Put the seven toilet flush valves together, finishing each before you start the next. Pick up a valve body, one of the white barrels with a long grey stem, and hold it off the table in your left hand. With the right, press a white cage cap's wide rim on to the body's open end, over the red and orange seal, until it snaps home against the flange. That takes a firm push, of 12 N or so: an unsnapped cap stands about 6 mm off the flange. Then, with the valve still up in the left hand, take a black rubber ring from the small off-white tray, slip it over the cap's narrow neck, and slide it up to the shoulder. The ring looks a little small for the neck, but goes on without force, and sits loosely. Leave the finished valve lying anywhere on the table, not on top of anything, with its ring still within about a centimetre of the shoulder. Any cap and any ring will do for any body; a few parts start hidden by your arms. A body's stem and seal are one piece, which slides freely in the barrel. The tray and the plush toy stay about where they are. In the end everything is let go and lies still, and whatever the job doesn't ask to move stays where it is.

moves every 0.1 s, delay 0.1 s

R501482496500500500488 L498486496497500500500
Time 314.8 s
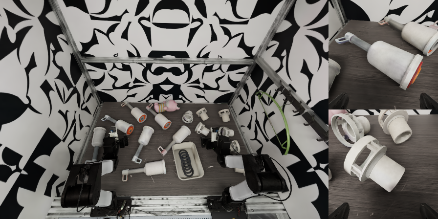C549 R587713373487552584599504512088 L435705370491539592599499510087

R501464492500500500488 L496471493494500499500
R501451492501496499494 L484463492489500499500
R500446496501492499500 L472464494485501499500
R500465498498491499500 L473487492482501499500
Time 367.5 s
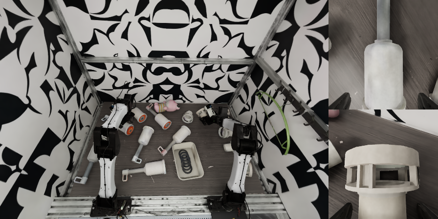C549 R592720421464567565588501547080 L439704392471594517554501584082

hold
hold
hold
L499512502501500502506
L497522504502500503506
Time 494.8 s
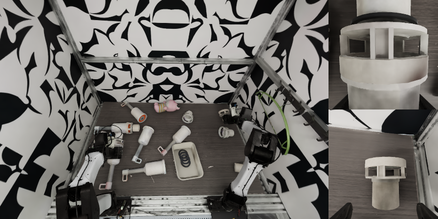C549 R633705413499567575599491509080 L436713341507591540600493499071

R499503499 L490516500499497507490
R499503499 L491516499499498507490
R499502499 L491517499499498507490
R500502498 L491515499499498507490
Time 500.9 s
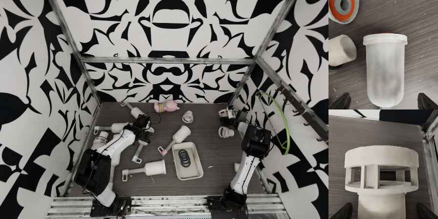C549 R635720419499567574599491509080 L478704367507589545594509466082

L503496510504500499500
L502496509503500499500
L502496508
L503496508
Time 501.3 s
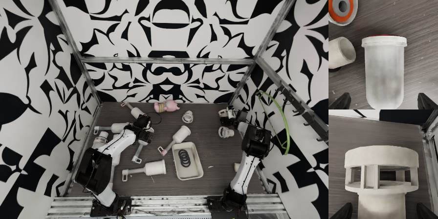C549 R635720419499567574599491509080 L478704368508589545594509466082

L503497507
L502498505
L501499502
hold
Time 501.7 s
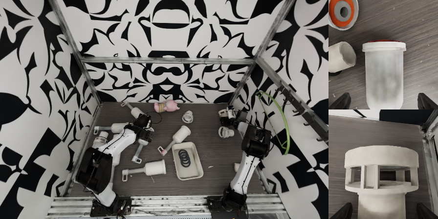C549 R635720419499567574599491509080 L479704370508588547594509466082

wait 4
L501512505502499500506
L502522509503499500506
L501524508
L499528505
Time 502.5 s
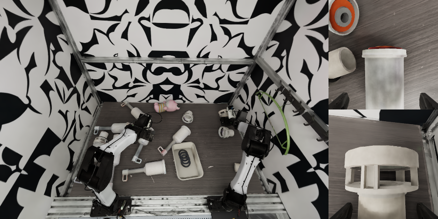C549 R635720419499567574599491509080 L480706372509587549594510467087

L499524505
L499522506
L499521503
L498518501
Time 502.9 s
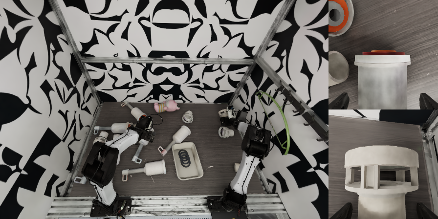C549 R635720419499567574599491509080 L481712375509586550594510467087

L497515499
L497515499
L496516498
L496517498
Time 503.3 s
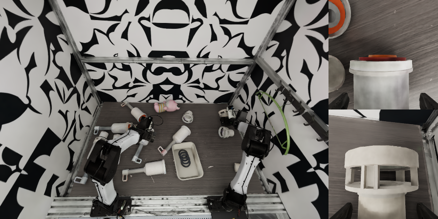C549 R635720419499567574599491509080 L481714376509585551594510467087

L495518498
L495515497
L494512496
L494509495
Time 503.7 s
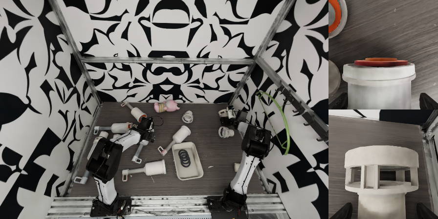C549 R635720419499567574599491509080 L482717377509586551594510466087

L494509494
L494509494
L494509494
L495507494
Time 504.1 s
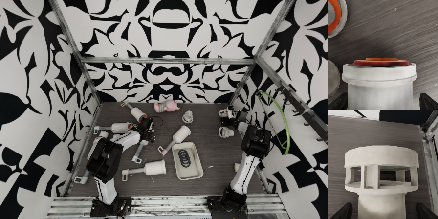C549 R635720419499567574599491509080 L481718377509586551594510467087

L497504497
L499502498
hold
hold
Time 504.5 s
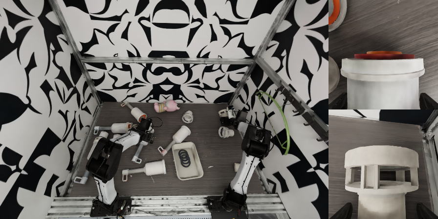C549 R635720419499567574599491509080 L480719376508586550594510467087

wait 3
R500500500500500500460 L501499500500500499471
R500500500500500500460 L501499500500500499471
R500500500500500500476 L501499500500500499483
R500500500500500500487 L500499500500500499486
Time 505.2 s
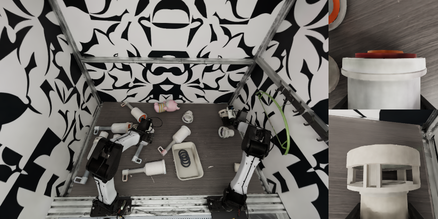C549 R635720419499567574599491509052 L480719376508586550594510467072

R500500500500500500487 L500499500500500500487
R500500500500500500487 L500500500500500500487
L501485501
L503470501
L503466501
L511455503503503500490
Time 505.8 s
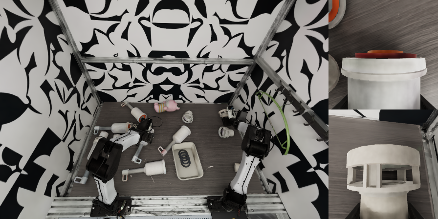C549 R635720419499567574599491509052 L480718376508588548594510466072

L519447503506507500490
L518454503506506500490
R497485499 L518461502507511500490
R495470499499498499490 L514470500508515501490
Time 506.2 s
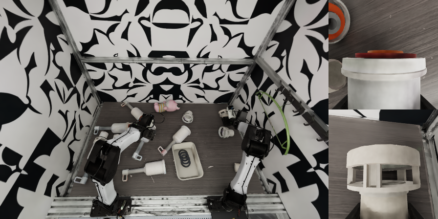C549 R635720419499567574599491509052 L484709377510587549592511463072

R495465499 L511475500508515502490
R485457495498495498490 L512475500509516502490
R476449492499493497490 L513476500510516501490
R468445490499491496490 L515476500510517501490
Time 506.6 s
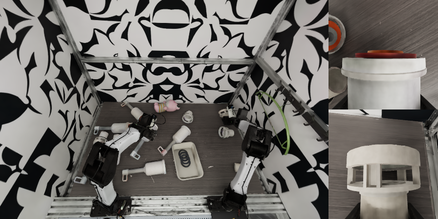C549 R633717417497572570599493511052 L486706376514585550586514451072

R474451494501492496490 L513477501509514500490
R474457490500493496490 L514476502510514500490
R474463484499493496490 L515476501510515499490
R469465478497492496490 L516476500511517500490
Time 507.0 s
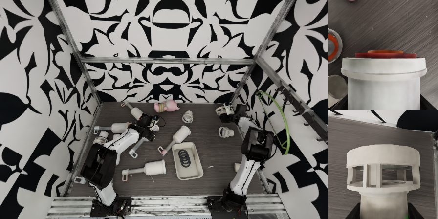C549 R624707414494574567598492518052 L488705375519584551579518441072

R473469482499493496490 L515476501510514499490
R472473478498492496490 L516476500511515499490
R471479474497492496490 L516475500511516499490
R467481469495492496490 L517475499511517499490
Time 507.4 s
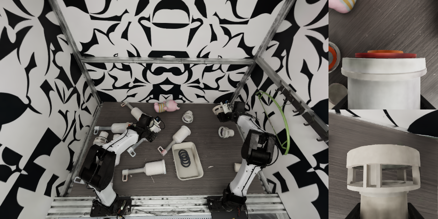C549 R615699409491576564596490525052 L490703374525581552571521433072

R473482475497493497490 L515475500510514499490
R473479475498493497490 L516476499511515499490
R473481473497493497490 L516477497511516499490
R469482467496492496490 L517476496511517499490
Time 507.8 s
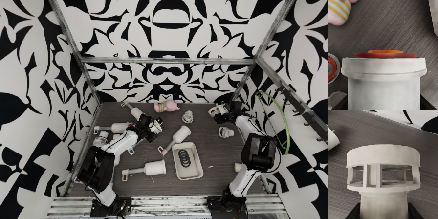C549 R606696403488579560594490532052 L492702374531579552561525425072

R473483474497493497490 L516476498510514498490
R474483472497493497490 L516475498511515498490
R475485471497493497490 L516476496511516499490
R470485465496492497490 L516476494511518499490
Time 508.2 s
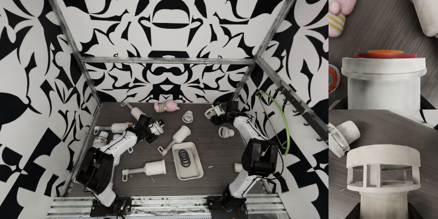C549 R597692395486582555592490538052 L494700372537577551551529419072

R475486471497493497490 L515476496510514498490
R475486471497493497490 L515476495510515498490
R475488469496493497490 L515476493511516498490
R471489464495492497490 L515477492511518499490
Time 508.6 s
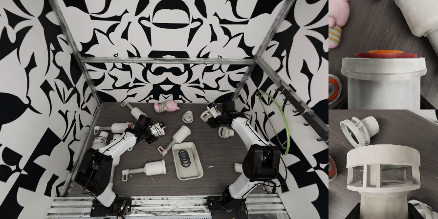C549 R588689388484585551589489545052 L496699370543576550540533415072

R476490470496493498490 L514477493510515498490
R478489469496494498490 L514477493511515498490
R477490467496494497490 L513477492511516498490
R472490463495493497490 L513477490511518498490
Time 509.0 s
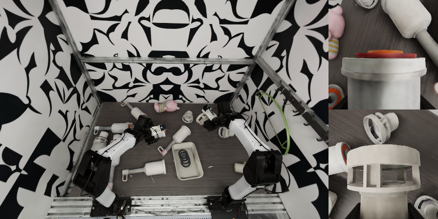C549 R579686380483588545584490553052 L498698368548574547528538412072

R477490469496495498490 L512477493510515498490
R480491468496496498490 L510478492510515498490
R480492467495496498490 L508479491510516498490
R474490463495495498490 L508479488510517499490
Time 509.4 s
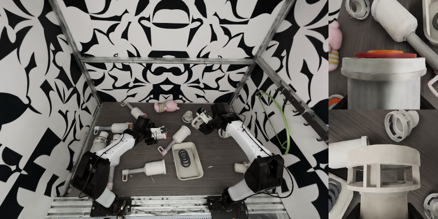C549 R570684372482590540580490559052 L500696366554572544516543411072

R479491469496496499490 L507479491509514498490
R480490469496496498490 L507480489509515498490
R480490468496496498490 L505482487508516499490
R475487465496495498490 L504483485508518499490
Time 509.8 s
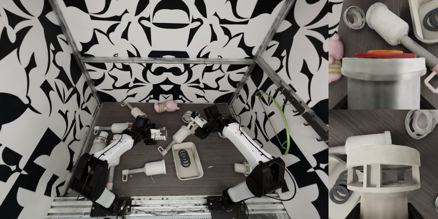C549 R562684363481593533575492565052 L501694364559569541504548413072

R480485472498496499490 L504483487507515499490
R481483473498497499490 L504483486507515499490
R480484472498497499490 L503483485507516499490
R474484467497495499490 L502482483508518499490
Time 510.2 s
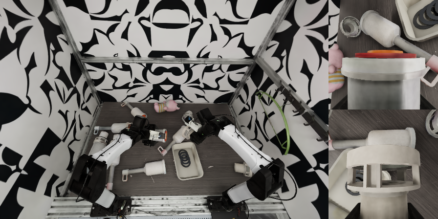C549 R553683354482595527570493571052 L501693361563569537492553415072

R480486472497496500490 L502483486507515499490
R482487473497497499490 L502483485507516499490
R480488472496497499490 L502482484507517499490
R474488468495496498490 L501481484508518498490
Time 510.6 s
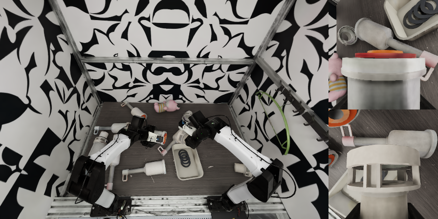C549 R545680345482596522565495576052 L500693358566568531480556419072

R479491474496497499490 L502480487507515498490
R480496478495498498490 L503478487508516497490
R481500480494498497490 L503477488508516497490
R478500481494497497490 L502476489508516497490
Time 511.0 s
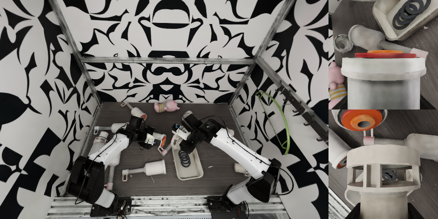C549 R536677337481597518561497580052 L498693355569568525469558425072

R479499482495497498490 L502475490508514497490
R487499487496498498490 L504477491506512497490
R490499494497500498490 L505480492505509497490
R491499498 L505480494504506496490
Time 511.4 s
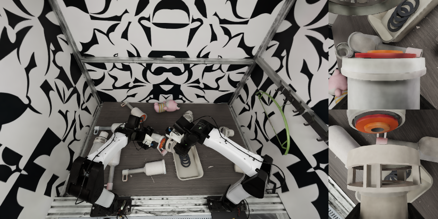C549 R530677333483598514557499582052 L497691353570568521461561431072

R490500500498500499490 L505481496503504496490
R491501500 L505481496502503496490
R492500501498499499490 L505481496502503496490
R492499501 L504483497502503496490
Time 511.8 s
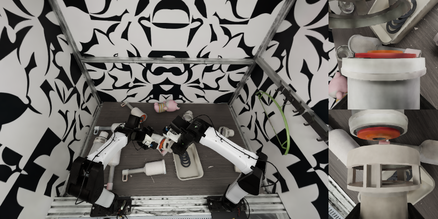C549 R526677333483598513557499582052 L498690352571567519460562433072

R492499501 L503488498502502497490
R493500499 L502495499
R496500497
R498500497
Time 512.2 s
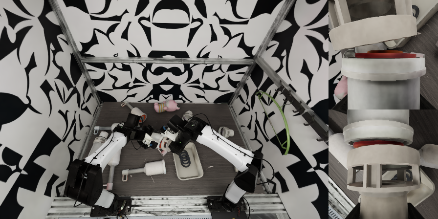C549 R524677335483598512557499582052 L499686352574564519461565435072

R500500497
R500499497
R500499497
R500499497
R500500498
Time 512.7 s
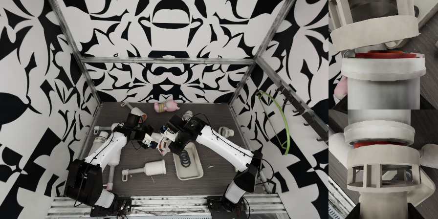C549 R524677334484598512557499582052 L499686352574564519461565435072

hold
hold
hold
hold
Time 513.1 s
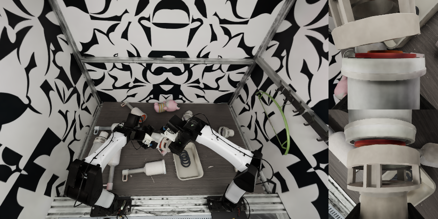C549 R524677334484598511557500582052 L499686352574564519461565435072

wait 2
R499499500 L503501500
R499498500 L506500499
L508500498
L508500498
L507501497
L506501498
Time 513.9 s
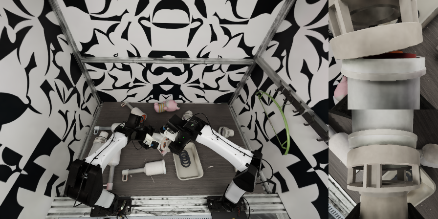C549 R523677334484598511557500582052 L500686351575564518461565435072

R500502500499499499490 L503501499
R500504501 L501502499
R500507501 L500502499
R500510501 L500502499
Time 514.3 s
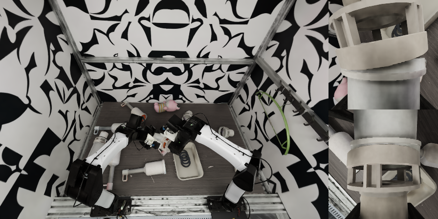C549 R523677334484598510557500582052 L502686351575564518461565435072

R500511501501500501490 L500502499
R499512501 L499502499
R500511500503500504490
R500508500504499506490 L502496499
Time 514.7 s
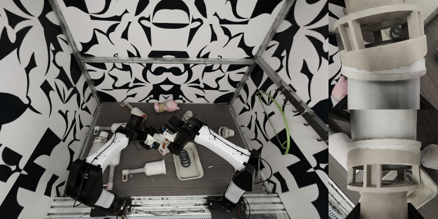C549 R523680335484598511557500582052 L501688351573566519460563433072

R500506500506500509490 L503494499
R500505500507500510490 L503492500502501498490
R498506501508500512490 L503493500
R497506502508500513490 L502493500
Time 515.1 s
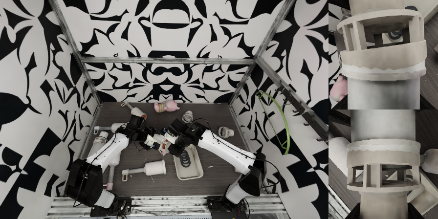C549 R522682335477596517556499583052 L501688351572567519460563433072

R495502504505501516490 L504494499501501497490
R493498505502501518490 L505495497500502497490
R489494506496501520490 L508495495499503496490
R486490507493501521490 L510495491498505496490
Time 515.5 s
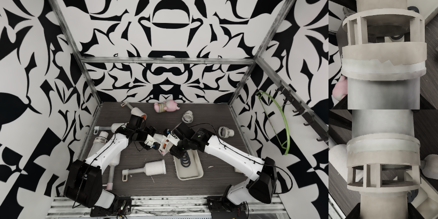C549 R523683335466592521557503582052 L501687351572566520460564434072

R486490506494500517490 L509496491498505496490
R488492505498499513490 L507498490497504497490
R488493505501499510490 L507500490497504498490
R488494505502499508490 L507501490496504498490
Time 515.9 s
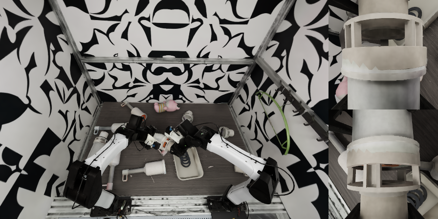C549 R522683335458590515559515580052 L502686351573565521461565435072

R489494506503499508490 L507501490496504498490
R489494506503499508490 L507501490496504498490
R489494506504499508490 L507501490496504498490
R490493507504499507490 L507500491497504498490
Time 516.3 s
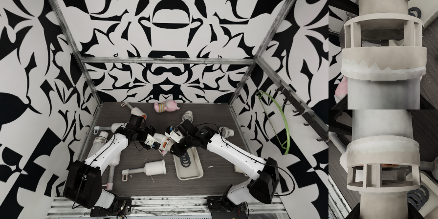C549 R522683335456589513558517579052 L502686351573565521461565435072

R486489511505499509490 L511498488497506496490
R484486515504499510490 L512497486497507495490
R480483518507499511490 L515496482496509494490
R476479521509499513490 L518495478495510493490
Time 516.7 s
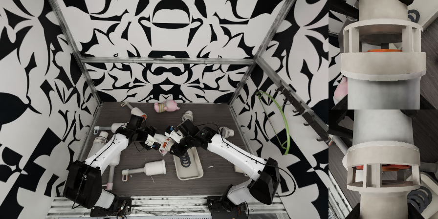C549 R522683335454588512558520579052 L502686350574565519461565435072

R473476524512499514490 L521494474494512492490
R469473527514499515490 L524493469493514491490
R466469530516499517490 L527491465492515490490
R462465533517499519490 L529490461491517489490
